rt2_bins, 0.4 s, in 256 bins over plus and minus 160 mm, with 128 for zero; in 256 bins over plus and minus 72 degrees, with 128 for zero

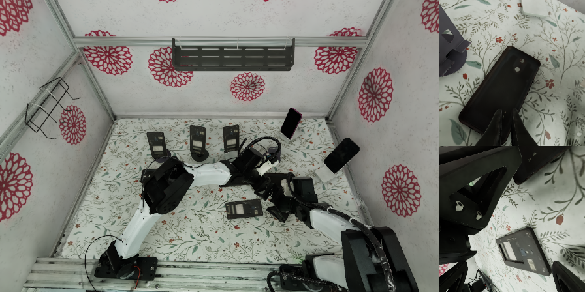R 245 -162 58, 39 67 -63, -32 -55 -77, 92. L 349 -182 40, 26 -68 -69, -87 -48 14, 11. Camera -148 -35 867, 63 5 -78, 6 -100 -2

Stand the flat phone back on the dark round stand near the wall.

0 128 128 128 128 128 128 1 144 129 125 139 132 124 227
